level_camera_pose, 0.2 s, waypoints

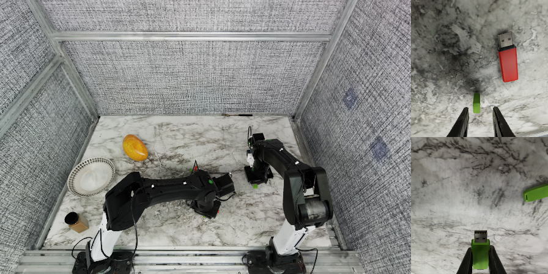R 209 820 427, 0 100 -1, 99 0 15, 17. L 1 857 311, 1 100 0, 92 -1 -40, 25. Camera 893, 0 77 64, 100 0 0
R552705357500600499599500515017 L500714328501600500592499460025

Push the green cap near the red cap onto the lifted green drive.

R552705357500600499599500515000 L500718328499600498592500460024
